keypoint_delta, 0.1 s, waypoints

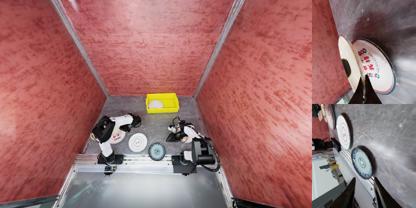R 116 834 265, -73 67 -17, 64 75 17, 33. L -323 846 377, -71 70 9, 69 71 -12, 5. Camera 924, 1 78 63, 100 -1 0

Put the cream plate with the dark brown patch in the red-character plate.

R496506475508507488502499489 L510483471492493502500499500
